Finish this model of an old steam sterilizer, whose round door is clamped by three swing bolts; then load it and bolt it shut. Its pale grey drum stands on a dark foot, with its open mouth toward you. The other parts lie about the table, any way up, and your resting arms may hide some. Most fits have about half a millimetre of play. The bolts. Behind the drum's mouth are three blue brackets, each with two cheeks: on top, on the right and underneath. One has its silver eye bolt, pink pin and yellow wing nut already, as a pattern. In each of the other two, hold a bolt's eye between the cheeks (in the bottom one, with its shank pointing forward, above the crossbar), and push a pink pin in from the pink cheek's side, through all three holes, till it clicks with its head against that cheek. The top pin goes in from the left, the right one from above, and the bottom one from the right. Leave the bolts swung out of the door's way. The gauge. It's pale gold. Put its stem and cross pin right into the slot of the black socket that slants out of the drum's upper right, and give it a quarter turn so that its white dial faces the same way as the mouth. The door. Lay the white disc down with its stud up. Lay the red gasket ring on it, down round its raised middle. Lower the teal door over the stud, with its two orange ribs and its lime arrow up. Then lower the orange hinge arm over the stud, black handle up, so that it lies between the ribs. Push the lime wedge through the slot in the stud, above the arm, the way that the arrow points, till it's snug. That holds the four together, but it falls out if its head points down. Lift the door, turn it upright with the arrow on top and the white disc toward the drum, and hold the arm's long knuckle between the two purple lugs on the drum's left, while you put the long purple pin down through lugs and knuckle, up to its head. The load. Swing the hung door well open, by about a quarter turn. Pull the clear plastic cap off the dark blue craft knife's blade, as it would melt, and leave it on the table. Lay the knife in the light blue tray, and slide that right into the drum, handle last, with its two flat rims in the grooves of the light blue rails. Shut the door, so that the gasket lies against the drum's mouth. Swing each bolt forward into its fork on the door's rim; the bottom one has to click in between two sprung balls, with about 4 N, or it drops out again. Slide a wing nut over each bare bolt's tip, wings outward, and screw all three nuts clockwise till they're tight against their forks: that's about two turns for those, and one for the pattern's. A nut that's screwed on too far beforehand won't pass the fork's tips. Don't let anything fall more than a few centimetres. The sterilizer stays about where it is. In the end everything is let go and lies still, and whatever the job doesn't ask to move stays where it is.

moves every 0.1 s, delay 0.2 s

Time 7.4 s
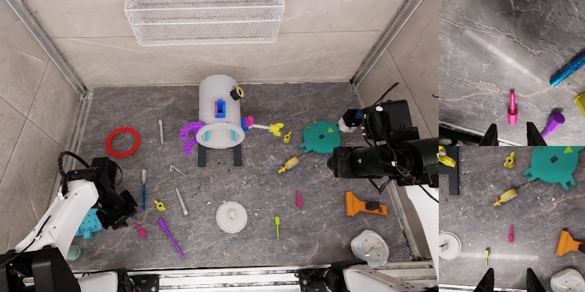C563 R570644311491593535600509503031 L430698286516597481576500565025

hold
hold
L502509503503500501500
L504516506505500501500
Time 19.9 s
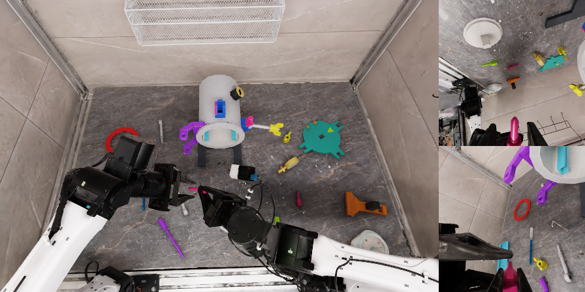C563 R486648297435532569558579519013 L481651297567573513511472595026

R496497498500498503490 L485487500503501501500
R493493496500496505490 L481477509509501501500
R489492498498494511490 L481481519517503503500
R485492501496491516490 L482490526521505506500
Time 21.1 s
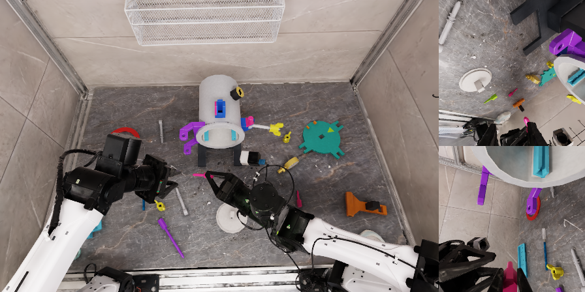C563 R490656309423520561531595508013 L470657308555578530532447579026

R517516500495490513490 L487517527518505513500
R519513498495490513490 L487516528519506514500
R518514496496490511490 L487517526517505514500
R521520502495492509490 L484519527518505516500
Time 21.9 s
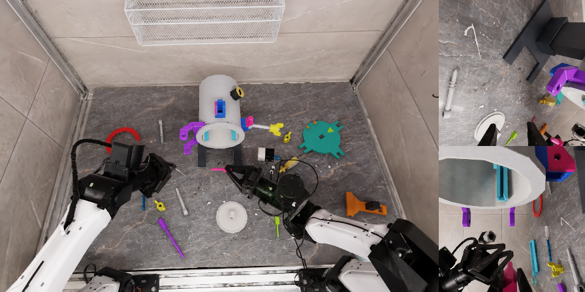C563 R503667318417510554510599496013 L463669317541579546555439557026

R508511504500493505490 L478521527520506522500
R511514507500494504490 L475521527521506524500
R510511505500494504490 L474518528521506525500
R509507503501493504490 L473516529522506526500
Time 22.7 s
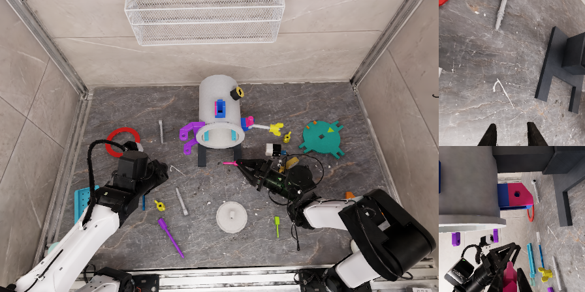C563 R511676326415509552505599491013 L452684326518576562583455531026

R503500497503494503490 L488497560516503521500
R504501497502494503490 L489494562516503520500
R505502498502495503490 L489495561516502519500
R505503498502495502490 L489499556514501518500
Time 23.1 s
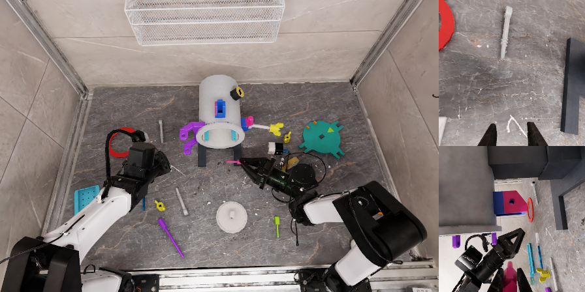C563 R514678328414507551503600492013 L449691338507575566593472523026

R506505498502495502490 L489505552512501518500
R508506499502495502490 L489507551511501517500
R510509500500496502490 L489508545510501516500
R510510500499496502490 L489508540509500514500
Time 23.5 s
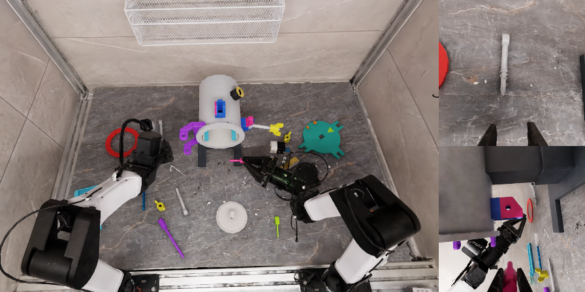C563 R516680330414506550502600492013 L447696352498571570598486517026

R507508501499496501490 L490504531508500511500
R504507502500496501490 L492500525507499508500
R501503503501496501490 L493495520507498505500
R499503504501496501490 L494492517506498504500
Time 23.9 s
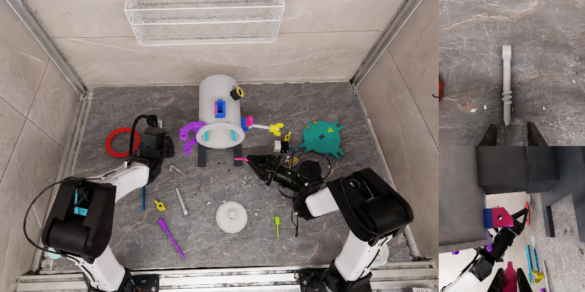C563 R520683333414506550501599489013 L445702359492569572599497514026

R499501504500496501490 L495492514506498503500
R498501504500496500490 L495494513505498502500
R499503502499497500490 L495495512505497502500
R499507501498497499490 L495495512505497502500
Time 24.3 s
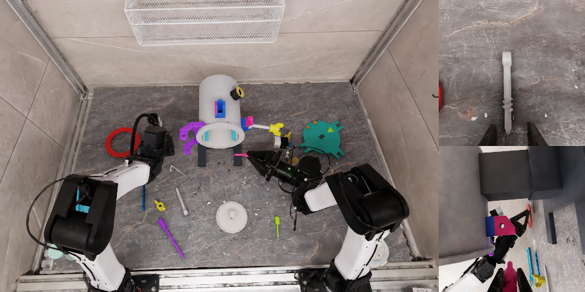C563 R520683337413504550500600491013 L445702361491568573599499513026

R499510501497497499490 L495496510504498502500
R499511502497497499490 L496497507503498501500
R499510502497497499490 L498497503
R500510501497497499490
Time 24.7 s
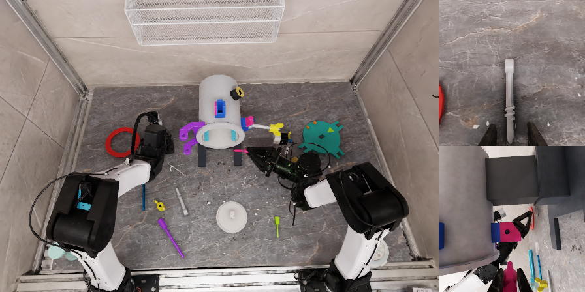C563 R520681340413503550499600493013 L444701363489566575599500514026

R500509501497497499490
R500510501497497499490
R499510501497497499490
R499510501497497499490
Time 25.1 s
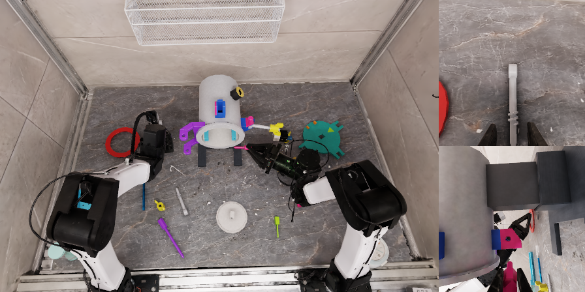C563 R520681343413503550499600493013 L443701364488564576599501516026

R499509500497497499490
R500509498497497499490
R500509496497497499490
R500510495497497499490
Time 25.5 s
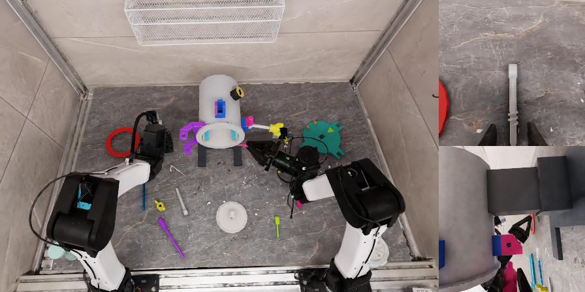C563 R520681345413503550499600493013 L443701364488564576599501516026

R499510494498497499490
R499509494498497499490
R499509494498497499490
R499507495498497499490
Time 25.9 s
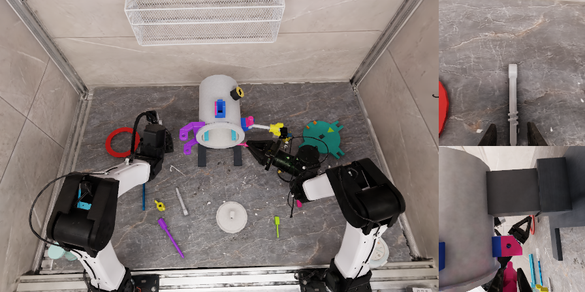C563 R520682345413503550499600493013 L443701364488564576599501516026

R500506496
R500504497
R500503498
R500502498
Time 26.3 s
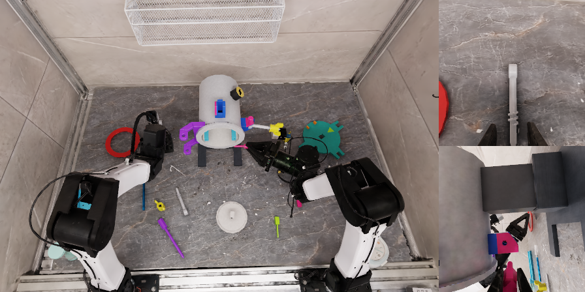C563 R520683344412504548500600491013 L443701364488564576599501516026

R500502499
R500502499
hold
hold
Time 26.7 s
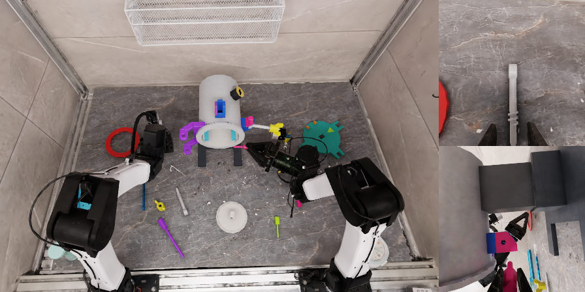C563 R520683344412504547500600491013 L443701364488564576599500516026

hold
hold
hold
hold
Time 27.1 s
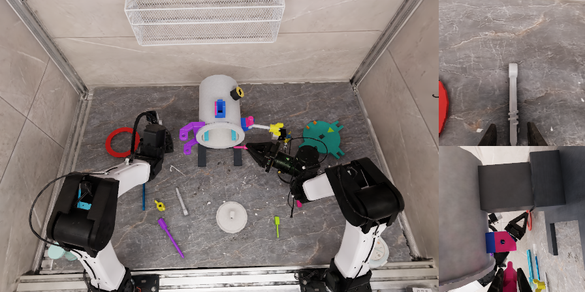C563 R520683344412505547500600491013 L443701364488565575599500516026

L500504508501501500500
L499508515
L500509516502501500500
L498510515
L497507513
L498504514
L498503514503500500500
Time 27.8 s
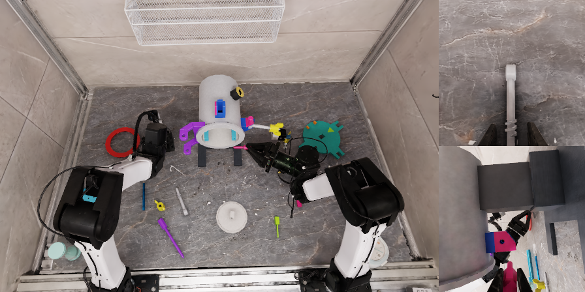C563 R520684344412505547500600491013 L443705367488566575599500516026

L498503513
L498502510
L498503510
L498504510
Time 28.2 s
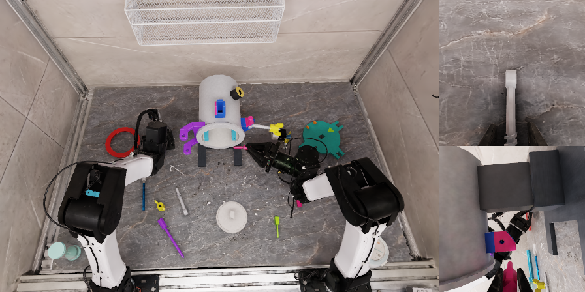C563 R520684344412505547500600491013 L443707370488565575599500516026

L498503509
L498502507
L498500505
L499499505
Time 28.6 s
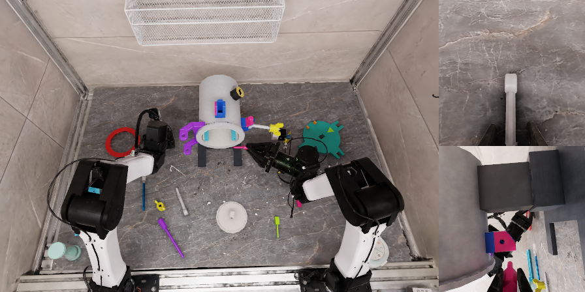C563 R520684344412505547500600491013 L443708371488565575599499516026

L499499505
L498499505
L498499504
L499500503
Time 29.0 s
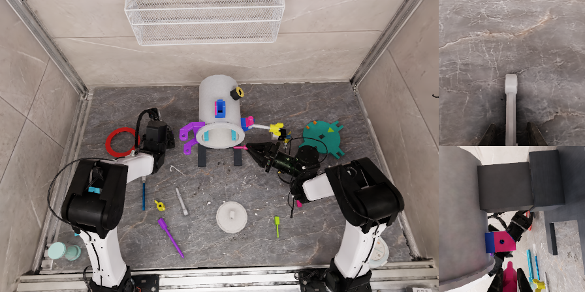C563 R520684344412505547500600491013 L443708372488565575599499516026

hold
hold
hold
hold
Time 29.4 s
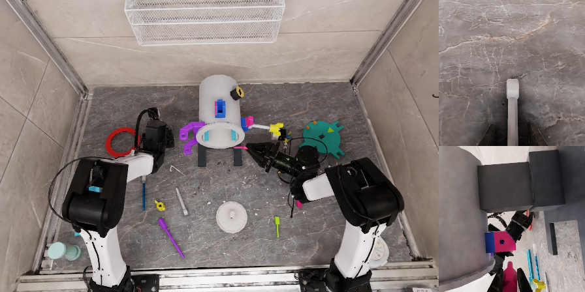C563 R520684344412505547500600491013 L442708373488564576599500516026

L501500499499500501474
L501500499499500501473
L500500499499500501490
L499501498499500500490
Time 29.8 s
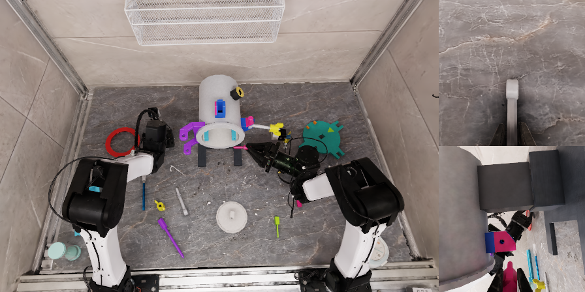C563 R520684344412505547500600491013 L442708373488563576599500516011

L499502498499500500490
L499500495497500501490
L498498492495499501490
L499486489496499501490
L500475486496499501490
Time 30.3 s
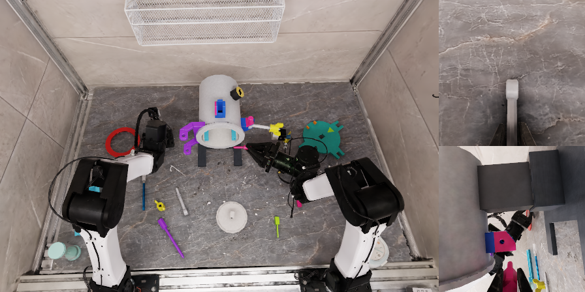C563 R520684344412505547500600491013 L442708373488564576599500516011

L500460479498499501490
L501446476501498500490
L504442465504498500490
L504449453505498500490
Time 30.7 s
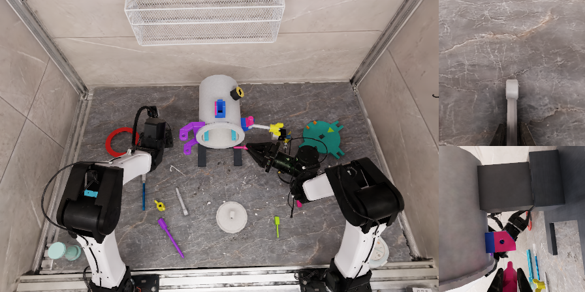C563 R520684344412505547500600491013 L442703370487567573599502515011

L502470445
L499486445
L497494448
L496497463
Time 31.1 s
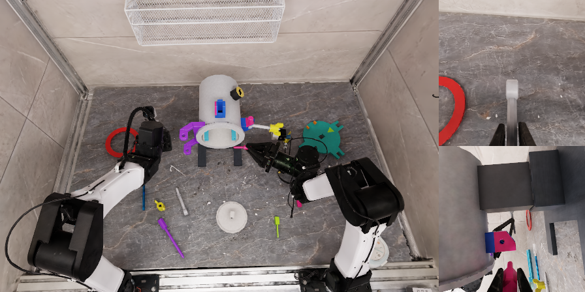C563 R520684344412505547500600491013 L444687358488563577599501514011

L495495464502497500490
L493494462504497500490
L492495453505497500490
L498493455508496500490
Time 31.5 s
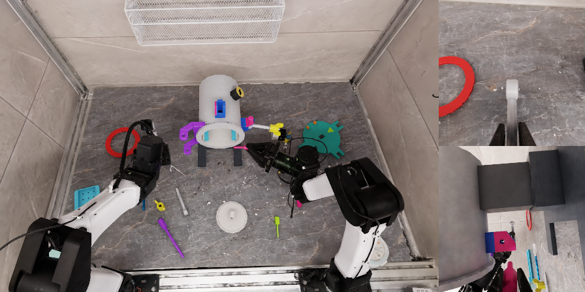C563 R520684344412505547500600491013 L444687345487564576599503515011

L503493458511495500490
L517497469512497500490
L526500479511498500490
L526498490510498499490
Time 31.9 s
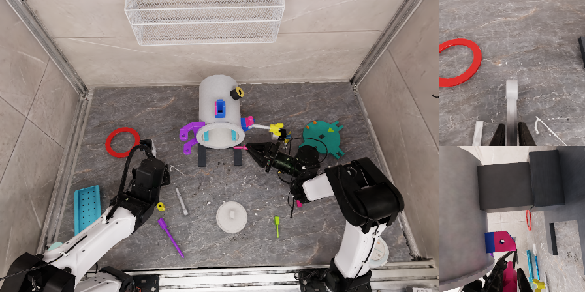C563 R520684344412505547500600491013 L446688330486561578599504514011

L528498492510498498490
L528502491510497499490
L519502492508497499490
L516504489507496500490
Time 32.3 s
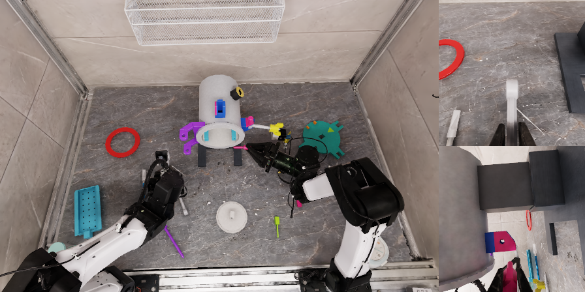C563 R520684344412505547500600491013 L458689326489555583599505510011

L515504486507495500490
L524504483506496500490
L530504483505498500490
L524498489505497499490
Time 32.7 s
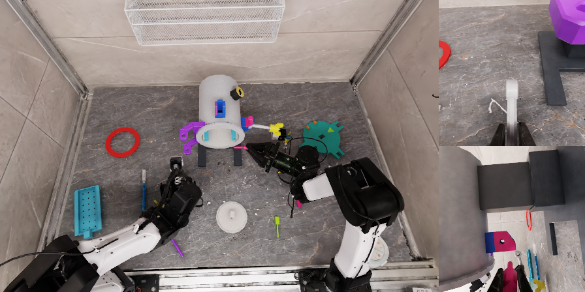C563 R520684344412505547500600491013 L467691323490551586599506508011

L525491496506496497490
L526489499506497496490
L530489499505498496490
L531490498505500496490
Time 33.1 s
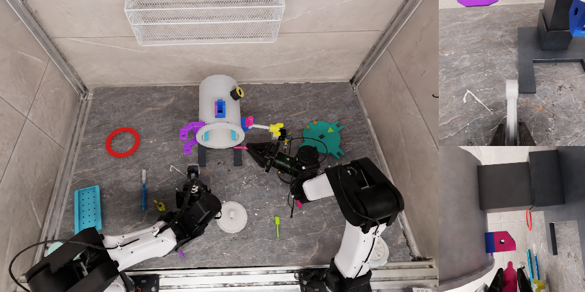C563 R520684344412505547500600491013 L479692320493548587600506505011

L530490504505500497490
L526490509505500497490
L523490512505499497490
L513491508505499498490
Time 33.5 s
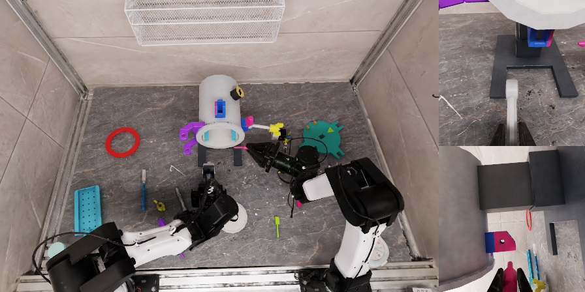C563 R520684344412505547500600491013 L491690320497545589600502502011

L509490510505499499490
L505491511505499500490
L505491514505498500490
L503491512504498499490
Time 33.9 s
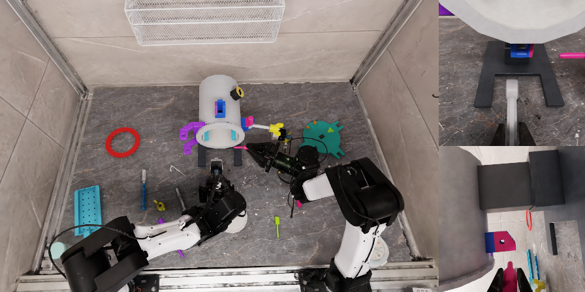C563 R520684344412505547500600491013 L496689324499543590600500501011

L501492511504498499490
L500492511504498499490
L501493511504498500490
L501494510503498500490
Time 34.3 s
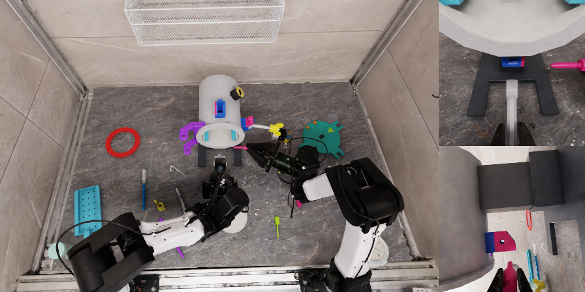C563 R520684344412505547500600491013 L498688327499541591600500501011

L500494509503498500490
L499494509503498500490
L498495507
L498495505
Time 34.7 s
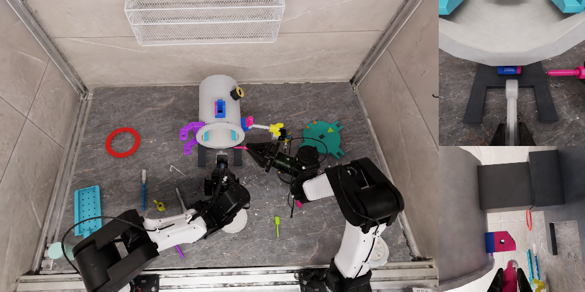C563 R520684344412505547500600491013 L499687329499539592600501501011

L497495503
L497495503
L497495503
L497496503
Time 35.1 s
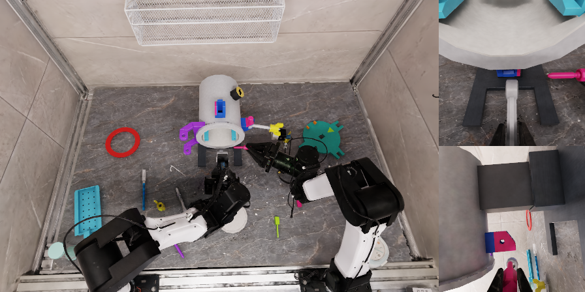C563 R520684344412505547500600491013 L499687330499539592600502501011

L497496503
L498497502
L499498501
hold
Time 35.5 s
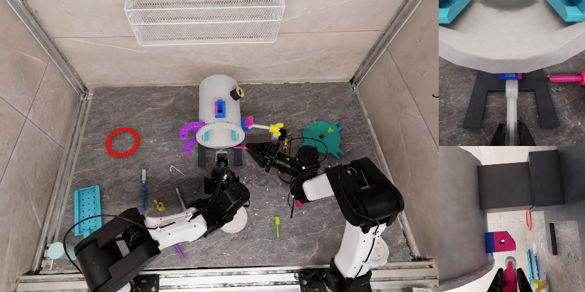C563 R520684344412505547500600491013 L499687330498538593600501502011

hold
hold
hold
hold
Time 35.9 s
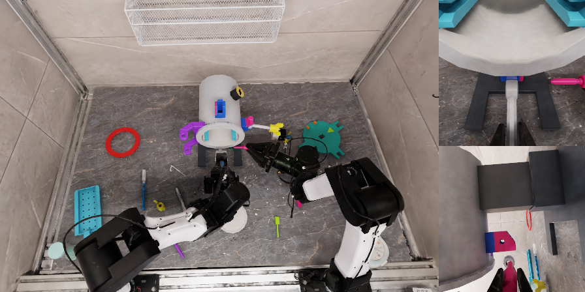C563 R520684344412505547500600491013 L499686330497537593600501503011

L500502501497501500490
L500503503495501501490
L500501506495500500490
L500500507495500499490
L500502504496501499490
L500505500496502500490
L500506498497502500490
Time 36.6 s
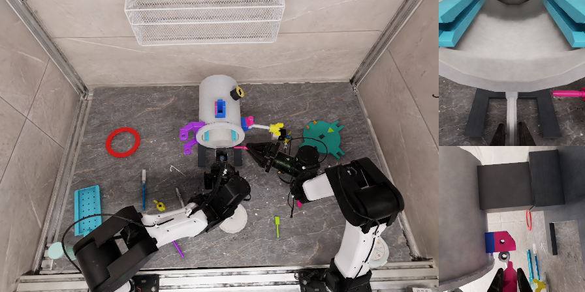C563 R520684344412505547500600491013 L499684333496538592600500504011

L500506498497501500490
L500505498497501500490
L500505498497501500490
L500504498
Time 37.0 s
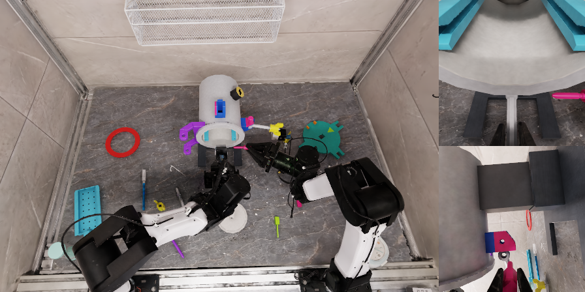C563 R520684344412505547500600491013 L499684334497539592600500504011

L500502498
hold
hold
hold
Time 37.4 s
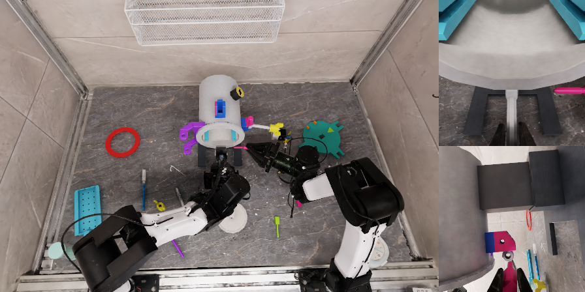C563 R520684344412505547500600491013 L499686333497541591600500503011

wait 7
L501497501502500499490
L501495502503500498490
L501495501504501499490
L500496501504501499490
L499498501
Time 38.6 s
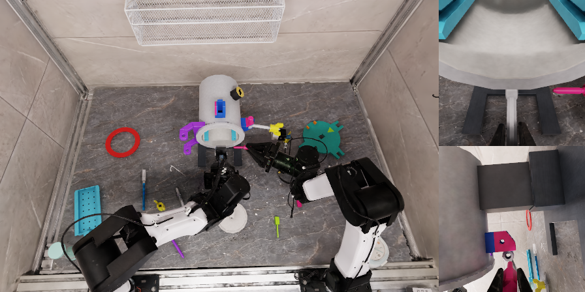C563 R520684344412505547500600491013 L499685333498541591600499503011

L499498502
L499498503
L499498505
L500497506
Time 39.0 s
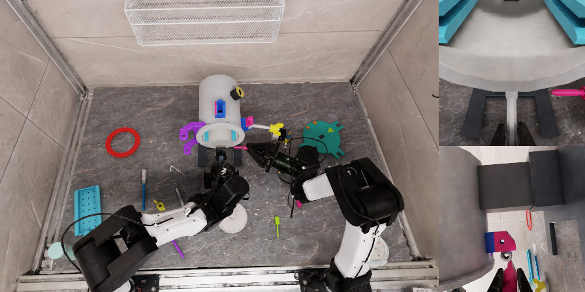C563 R520684344412505547500600491013 L499685333498539592600499502011

L500498508
L501498509
L501498512
L501498510
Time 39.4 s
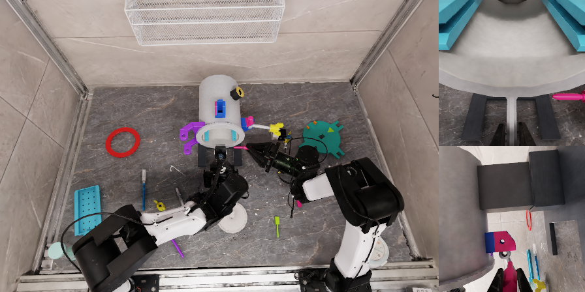C563 R520684344412505547500600491013 L499685334499539592600499502011

L501499511
L500501511
L500501511
L500502511
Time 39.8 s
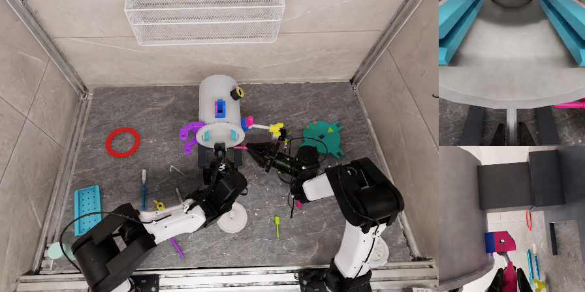C563 R520684344412505547500600491013 L499683336499539592600498502011

L500503510
L500505508
L500506507
L500506505
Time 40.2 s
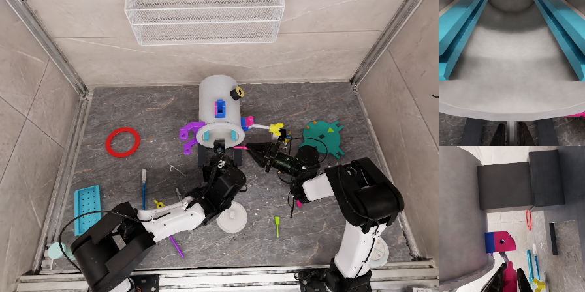C563 R520684344412505547500600491013 L499682338500538592600497501011

L500506505
L500506505
L500505504
L500503502
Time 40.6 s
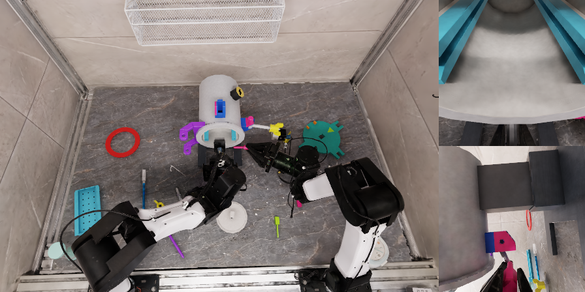C563 R520684344412505547500600491013 L499683339500538592600497502011

hold
hold
hold
hold
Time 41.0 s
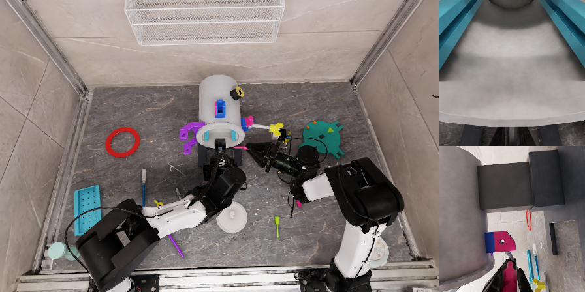C563 R520684344412505547500600491013 L499684339499538592600499502011

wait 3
R496500504499500500490
R491501509497500499490
R489499513
R488496515499500499490
R489496513
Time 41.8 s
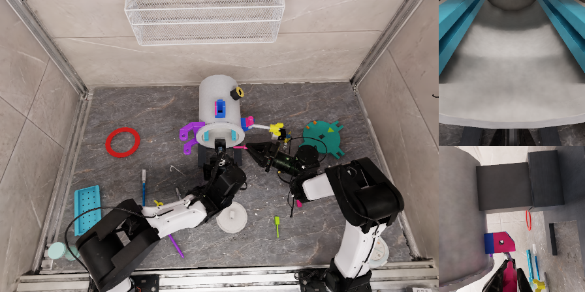C563 R519684344412505547501599490013 L499684340499538592600498502011

R491497511500500499490
R493499509
R491497509
R489496509501500500490
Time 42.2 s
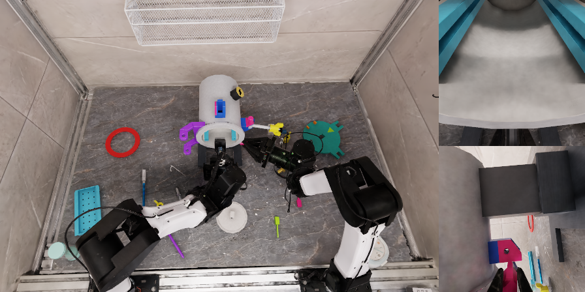C563 R516682347411505546501599490013 L499684340499538592600498502011

R490496507
R494497506
R497499505
R498499505
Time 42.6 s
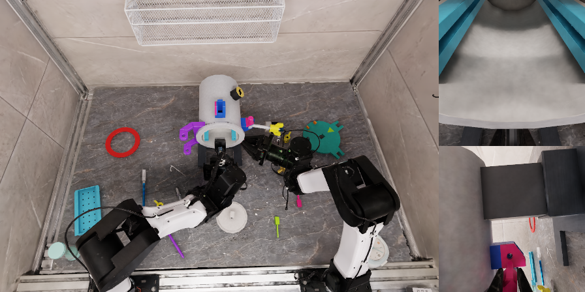C563 R514681348411505545501600491013 L499684340499538592600498502011

R498499505
R498499505
R498499504
R498500502
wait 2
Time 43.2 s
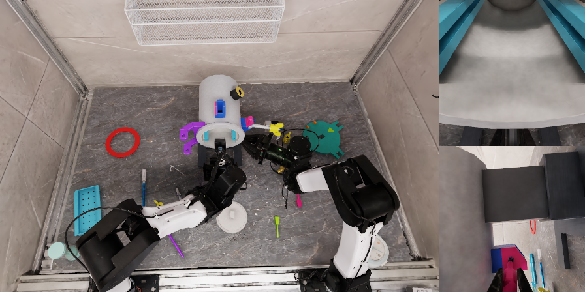C563 R514680349411505546501600491013 L499684340499538592600498502011

hold
hold
hold
R499499501
